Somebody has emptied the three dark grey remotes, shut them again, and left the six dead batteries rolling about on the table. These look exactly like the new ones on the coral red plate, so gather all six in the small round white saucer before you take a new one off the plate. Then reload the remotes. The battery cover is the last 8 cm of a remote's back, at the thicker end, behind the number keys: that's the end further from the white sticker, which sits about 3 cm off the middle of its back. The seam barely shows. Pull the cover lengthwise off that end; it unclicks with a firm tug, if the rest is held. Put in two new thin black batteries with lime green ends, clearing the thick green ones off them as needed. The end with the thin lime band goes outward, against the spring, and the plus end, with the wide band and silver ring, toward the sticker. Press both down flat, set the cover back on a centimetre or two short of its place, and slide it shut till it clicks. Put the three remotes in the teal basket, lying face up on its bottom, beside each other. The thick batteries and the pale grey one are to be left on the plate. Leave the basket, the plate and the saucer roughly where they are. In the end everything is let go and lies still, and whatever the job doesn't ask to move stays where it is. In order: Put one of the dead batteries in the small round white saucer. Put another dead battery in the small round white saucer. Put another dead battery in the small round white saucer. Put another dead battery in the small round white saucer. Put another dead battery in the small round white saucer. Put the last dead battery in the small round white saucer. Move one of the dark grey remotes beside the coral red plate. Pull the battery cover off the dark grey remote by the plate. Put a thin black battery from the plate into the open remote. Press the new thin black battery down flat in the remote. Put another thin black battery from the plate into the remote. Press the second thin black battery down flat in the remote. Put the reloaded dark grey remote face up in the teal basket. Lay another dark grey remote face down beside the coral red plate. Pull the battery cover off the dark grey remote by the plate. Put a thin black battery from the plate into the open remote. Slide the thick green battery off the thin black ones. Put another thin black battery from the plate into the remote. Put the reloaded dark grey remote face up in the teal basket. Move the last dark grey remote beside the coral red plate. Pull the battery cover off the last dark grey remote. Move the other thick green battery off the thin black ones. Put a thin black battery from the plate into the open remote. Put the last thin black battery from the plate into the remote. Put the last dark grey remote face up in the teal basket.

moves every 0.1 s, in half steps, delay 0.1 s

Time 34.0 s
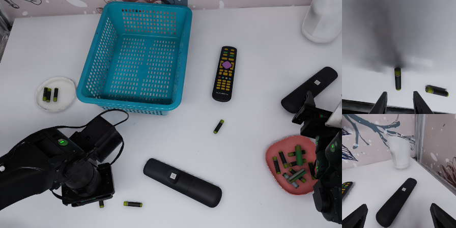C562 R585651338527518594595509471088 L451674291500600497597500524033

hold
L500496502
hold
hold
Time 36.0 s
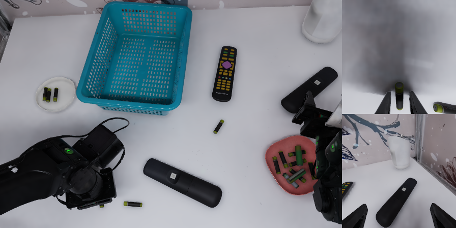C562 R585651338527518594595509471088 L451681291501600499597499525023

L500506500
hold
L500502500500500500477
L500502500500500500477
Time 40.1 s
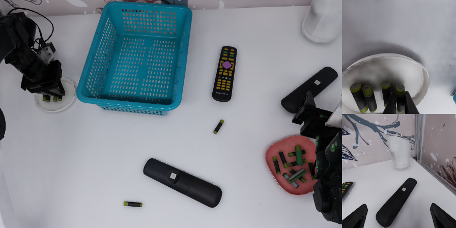C562 R585651338527518594595509471088 L415679364522597498597478511009

L508498506506504494492
L506500504504504496492
L504498502
L500494504
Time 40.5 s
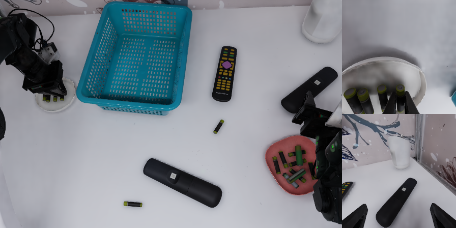C562 R585651338527518594595509471088 L416680365525597499597475509009

L500494502
L498494502
L498494502
L498496502
L498496502
L498496502
L498496502
L500494502502498500514
L500494502502500500507
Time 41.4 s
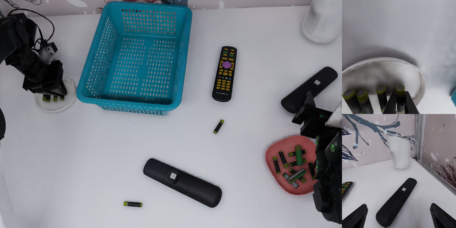C562 R585651338527518594595509471088 L416680365525597499596475508010

L500470502504500500505
L500444502508500500500
L506394496516500501500
L510348490526500501500
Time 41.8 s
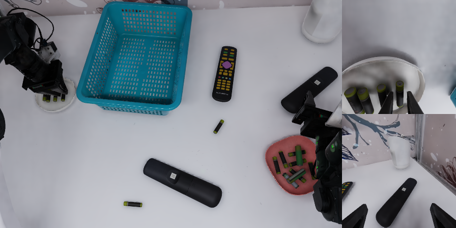C562 R585651338527518594595509471088 L416678365525597500596475508016

L528322465528514503518
L547328436526530505518
L571382393508562510510
L594434366493590514500
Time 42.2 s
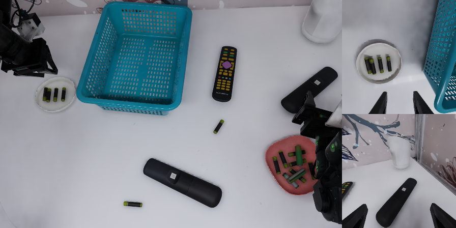C562 R585651338527518594595509471088 L419650362524596516597477497033

L601484347485604521500
L597512340483606523500
L589526338487604525500
L583528348495602522500
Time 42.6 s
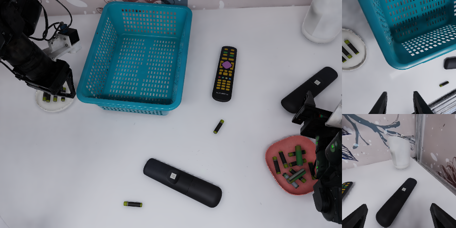C562 R585651338527518594595509471088 L437645339521598499585481451033

L580540360505598520500
L578550368511596518500
L577562380517592513500
L577570390519590511500
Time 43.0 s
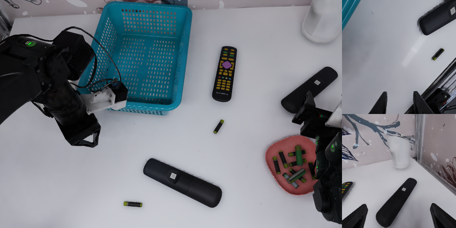C562 R585651338527518594595509471088 L452652313510599489550485415033

L576574401518584509500
L576576409520580507500
L565570429518568505500
L554564444518558503500
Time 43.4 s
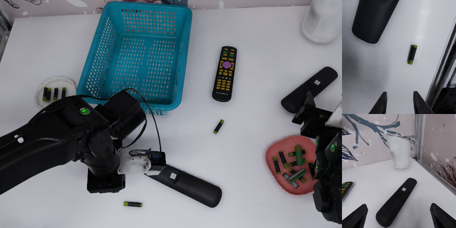C562 R585651338527518594595509471088 L465664292500600491505491401033

L535552474514534501500
L518548493512516501500
L506534504508504502500
L500524504504502504500
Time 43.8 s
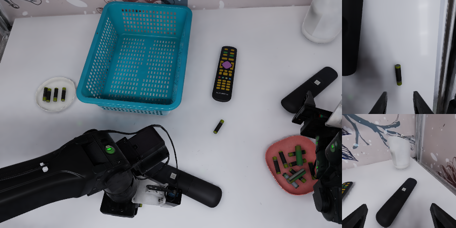C562 R585651338527518594595509471088 L471671286500600496486496401033

L498516502
L494514500
L494514498
L492512498
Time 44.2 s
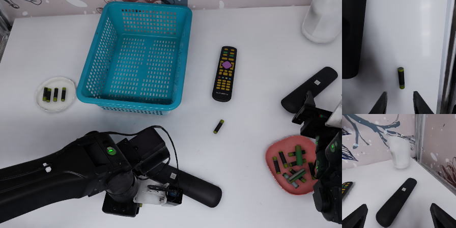C562 R585651338527518594595509471088 L472672287501600498486498401033

L492512496
L494508496
L496504496
hold
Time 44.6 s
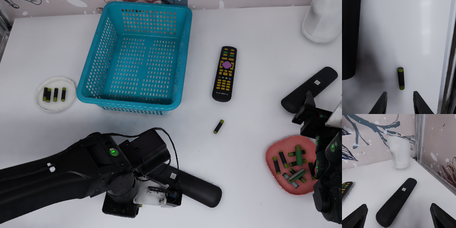C562 R585651338527518594595509471088 L471673287498600498485498401033

hold
hold
L502514498500492500489
L506522496500488500489
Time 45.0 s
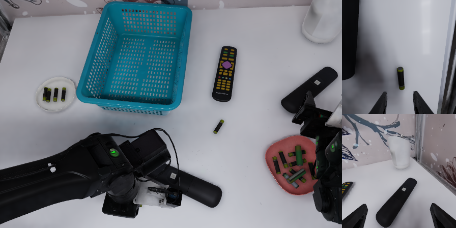C562 R585651338527518594595509471088 L471674287498600498485498401031

L508528496500484500493
L508526500502486498500
L508520504502490496500
L506518506502492496500
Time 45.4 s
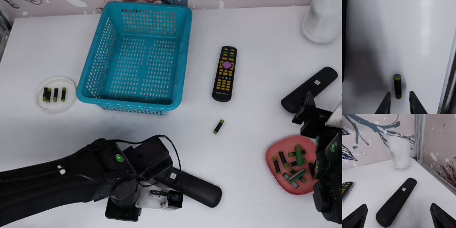C562 R585651338527518594595509471088 L471678285497600497490497401023

L506516506502494496500
L506518506
L506514504
L506508504
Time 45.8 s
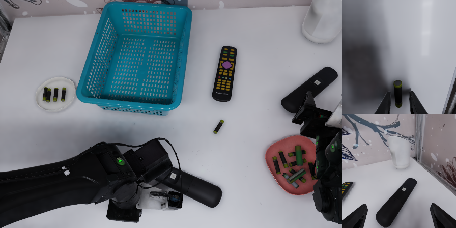C562 R585651338527518594595509471088 L471681286497600498491498400023

L504504504
L504500504
hold
L502500502500498500477
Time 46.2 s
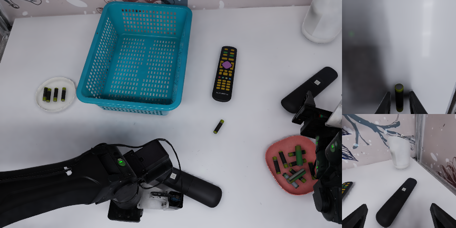C562 R585651338527518594595509471088 L471682286498600498491498400023

L502500502500496500477
L502500502500498500492
L502500502500498500492
L502500502500498500492
